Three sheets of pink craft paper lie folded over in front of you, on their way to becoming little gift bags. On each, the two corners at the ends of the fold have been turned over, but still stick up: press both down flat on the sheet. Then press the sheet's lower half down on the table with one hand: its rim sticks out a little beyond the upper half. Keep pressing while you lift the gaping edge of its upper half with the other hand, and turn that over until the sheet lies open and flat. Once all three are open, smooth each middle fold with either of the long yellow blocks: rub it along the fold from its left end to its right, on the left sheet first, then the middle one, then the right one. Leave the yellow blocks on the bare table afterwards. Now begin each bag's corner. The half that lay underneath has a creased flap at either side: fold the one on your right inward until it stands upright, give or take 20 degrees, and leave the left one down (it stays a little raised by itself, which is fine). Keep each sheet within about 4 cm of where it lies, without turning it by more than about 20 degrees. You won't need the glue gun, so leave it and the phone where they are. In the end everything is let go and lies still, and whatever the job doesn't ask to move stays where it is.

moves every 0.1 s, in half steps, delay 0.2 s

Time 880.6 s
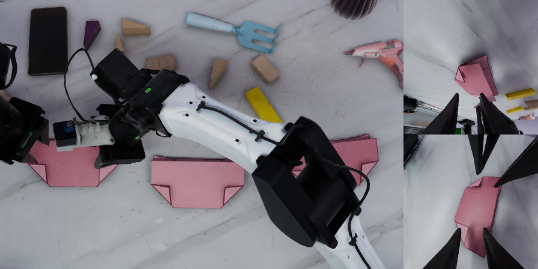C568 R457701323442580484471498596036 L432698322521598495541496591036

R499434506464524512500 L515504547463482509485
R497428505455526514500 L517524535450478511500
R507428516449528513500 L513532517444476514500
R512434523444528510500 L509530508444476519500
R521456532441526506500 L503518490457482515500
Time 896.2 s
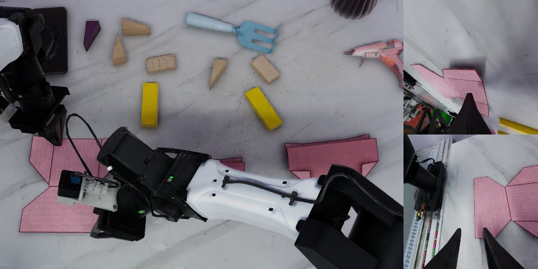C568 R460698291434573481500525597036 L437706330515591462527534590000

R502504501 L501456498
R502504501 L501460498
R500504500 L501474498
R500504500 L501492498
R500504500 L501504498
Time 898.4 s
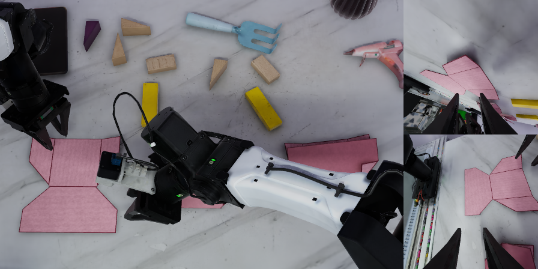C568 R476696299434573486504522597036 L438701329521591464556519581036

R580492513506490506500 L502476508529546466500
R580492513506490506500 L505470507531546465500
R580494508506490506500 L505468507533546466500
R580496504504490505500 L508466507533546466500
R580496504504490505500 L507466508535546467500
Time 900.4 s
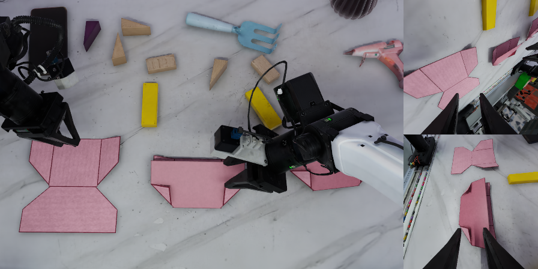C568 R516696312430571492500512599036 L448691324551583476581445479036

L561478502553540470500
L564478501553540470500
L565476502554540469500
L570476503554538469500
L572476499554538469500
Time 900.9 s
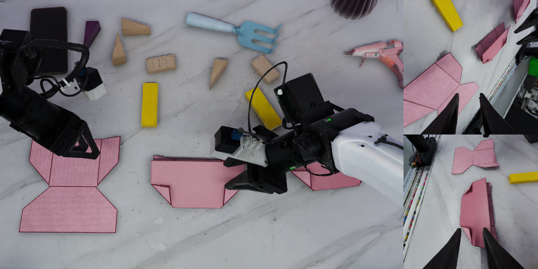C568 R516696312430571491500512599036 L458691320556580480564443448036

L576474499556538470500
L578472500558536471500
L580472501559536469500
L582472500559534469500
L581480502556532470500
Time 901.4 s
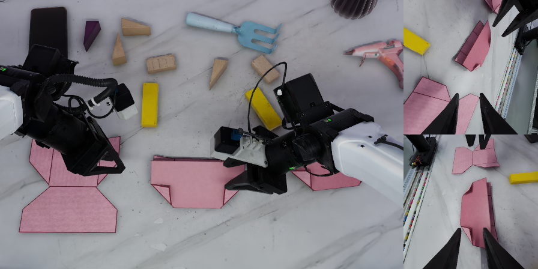C568 R516696312430571491500512599036 L470691315561578485541452423036

L575484505552530472500
L565484511547524474500
L550488517543520476500
L538488519538516478500
L530488519535514478500
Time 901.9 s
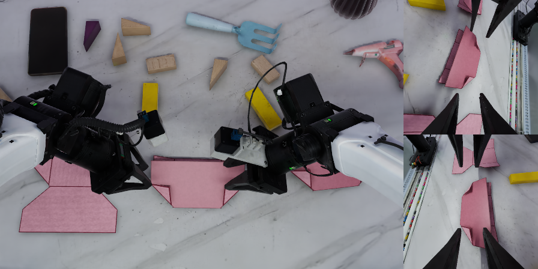C568 R516696312430571491500512599036 L482694310565575489522467408036

L526486519531512481500
L525486516529512482500
L526486515526512482500
L525490512526512482500
L524490511523512483500
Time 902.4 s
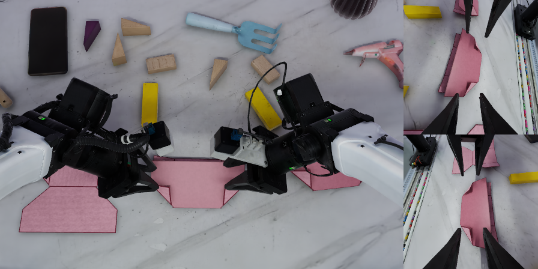C568 R516696312430571491500512599036 L484697311568573493515477404036

L521488512520510484500
L518484513517508487500
L516482512514506487500
L516484509511506488500
L514484508510506487500
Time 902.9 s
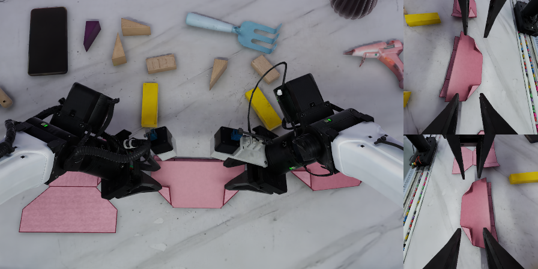C568 R516696312430571491500512599036 L486698311569572495511483402036

L514484508510506487500
L513486505509504489500
L509490505507502492500
L505492503
L503492502
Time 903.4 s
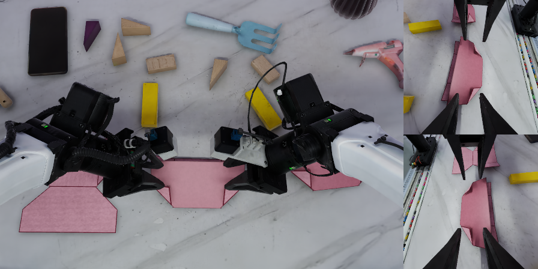C568 R516696312430571491500512599036 L487697312572570496508486401036

L502494501
L500496500
hold
hold
hold
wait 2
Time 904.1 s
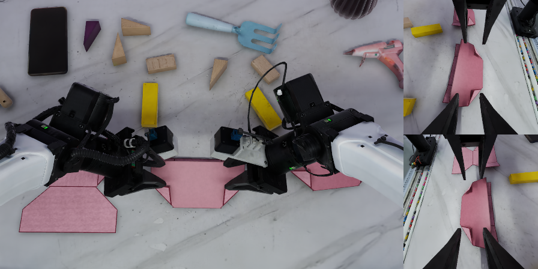C568 R516696312430571491500512599036 L488696313573568497508487401036

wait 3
R501512503 L506508501
R502526505500498500500 L513516505
R502524505 L512516507
R502520505 L507516508
R502512505 L501518510
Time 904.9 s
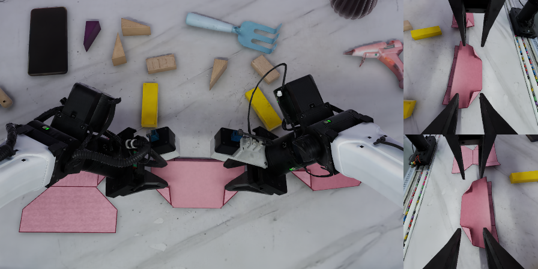C568 R516697312430571491499513599036 L489696312574568497506488401036

R502508505 L501518507496496503500
R503508504 L499518506495496504500
R503508504 L499518506495496504500
R503532504 L499540506
R501554503 L499556506
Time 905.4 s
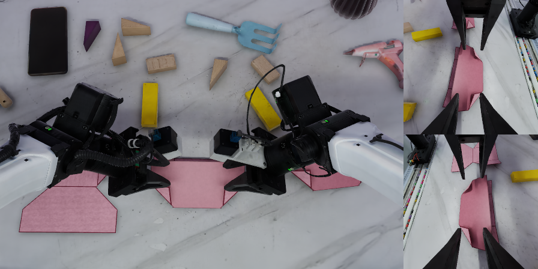C568 R516698312430571490499512599036 L490696313574567497507488401036

R501564503508500502500 L500566509508498502500
R499560511517500503500 L499564513520498502500
R496544519532500504500 L502546522534500501500
R495540525537500503500 L505536528543500501500
R498524524532502500500 L505518528536500502500
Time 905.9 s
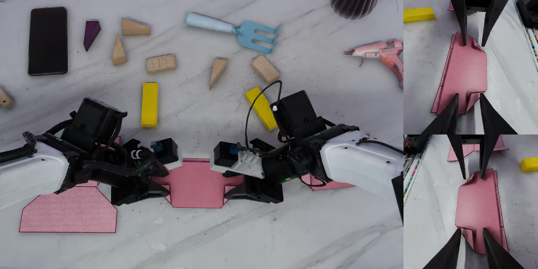C568 R516708311430571491498510599036 L489708311572569497508487401036

R500518521521502496500 L502512524526498503500
R505518516512504491500 L495512520515498506500
R507518513510504490500 L492512514509498505500
R508518511509506489500 L492512509506498506500
R510520510507506488500 L491512508505498507500
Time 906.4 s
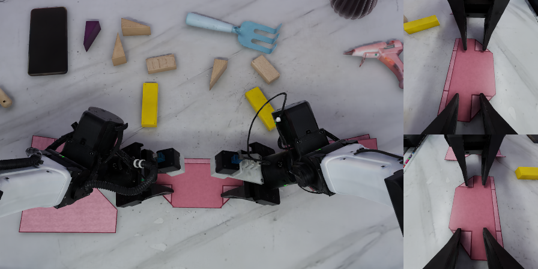C568 R515710312426567498496498600036 L491710314574567506507502400036

R511492509504506489500 L492484507505498507500
R511464509504506489500 L491456504503498506500
R511436509504506489500 L491428504502496505500
R507412508502504492500 L495404504
R499406506 L503398504
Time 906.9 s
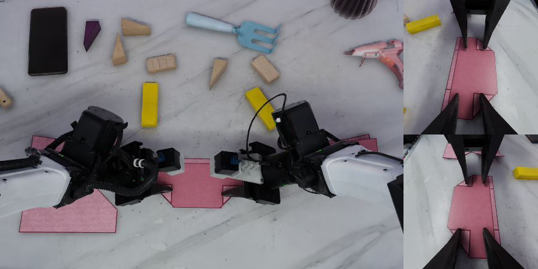C568 R516709313428570501497496600036 L490709314572569508508504400036

R497414501 L503410499
R499446493 L500442491
R500468491 L500462491494502499500
R499478493 L502472492
R497476498 L505468498
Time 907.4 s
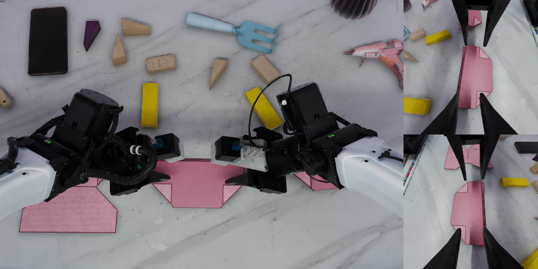C568 R516697315431572503499495600036 L489697316571570510509505401036

R487482515494488506464 L504468509488504493500
R479488534488478509464 L504470518476508493500
R472498546480468514486 L503476523462510495500
R474512538473464515500 L497494510451512498500
R487506511477472512500 L496502486456512496500
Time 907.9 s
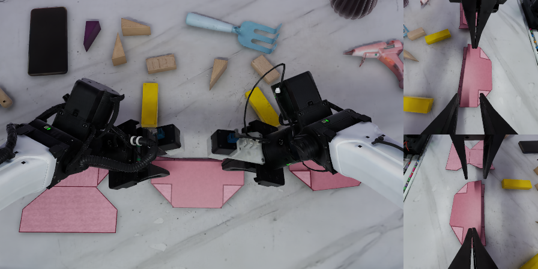C568 R514697318431572497493498600000 L489694319570571506508500400036

R488502498476474514500 L497498477456512496500
R492500491476476514500 L497492477459510495500
R488506500476476514500 L500488488461510496500
R496504495480482512500 L499488486469506494500
R499496486482490511500 L498490483464508496500
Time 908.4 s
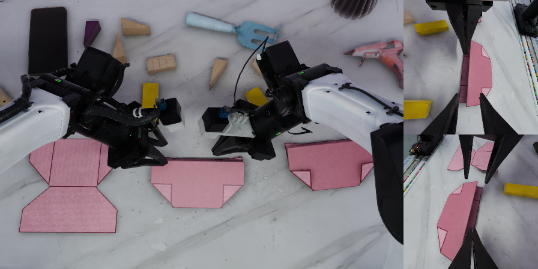C568 R511701325430568478476507597000 L488696323568573488504480402036

R501486482486496508500 L499490486460508498500
R500484488488498509500 L498490495460506498500
R499486493491500508500 L496492491457506499500
R498486495491502508500 L493492484454506500500
R499490497492502507500 L494492485454506500500
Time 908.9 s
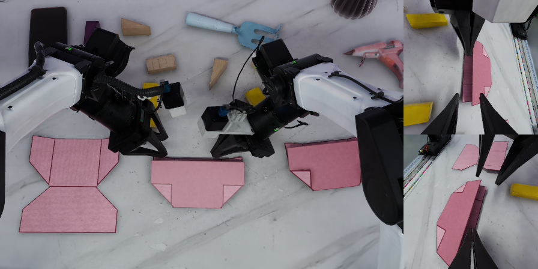C568 R510703325431566470470511595000 L488697326565572474501465406036

R499494497494502503500 L496488479463502500500
L498484471471500498500
L501480470478498494500
L503480479483498493500
L504482484486498492500
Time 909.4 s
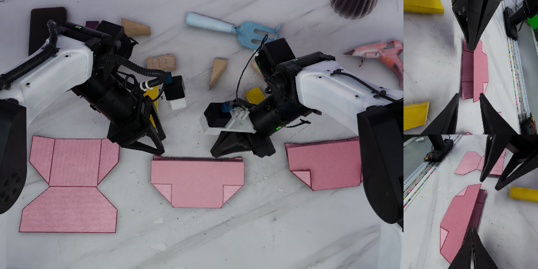C568 R510701324429562468470513594000 L487698326561570462500452412036

L504482484486498492500
L504484489488498493500
L503488495491498495500
L501496498
hold
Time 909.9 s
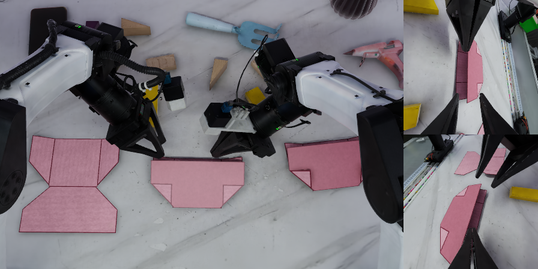C568 R510701324428562468470513594000 L487696324563566459499448415036

L498504499
L500504500
hold
hold
R501530498 L503520495
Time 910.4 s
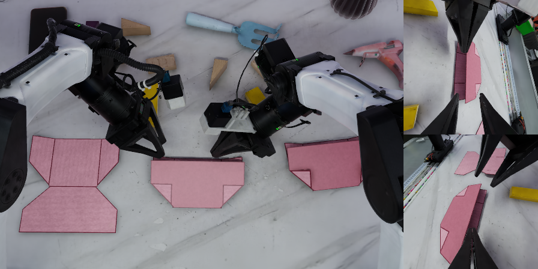C568 R510701324428562468470514594000 L487695324564564458499446416036

R505558496 L505540487
R504568493 L508556482
R505564491 L509566480502502501500
R505548498 L512546491
R509540500506500501500 L512528495
R509532500 L509512500
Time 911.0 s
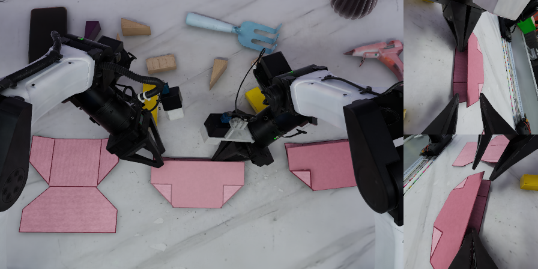C568 R511710323429562467470516594000 L487702321563564457499445417036

R510532499 L507508499
R510530499506498494500 L505506496
R510530499506498494500 L505506496
R510532499507498492500 L505504496
R510530499507498492500 L504502497
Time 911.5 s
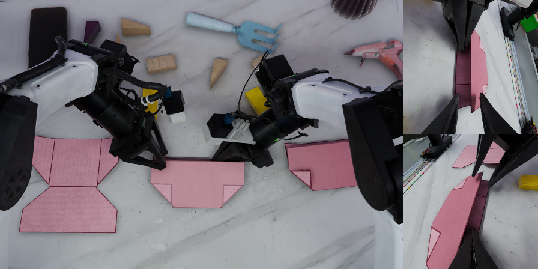C568 R511710323426559468471515594000 L488705322564565458498446416036

R510530499507498492500 L502496480
R510530499505498491500 L498492462503498499500
R510530499505496491500 L498472460508500498500
R510530499506496490500 L503444474518500496500
R510528499506496490500 L508428486526500494500
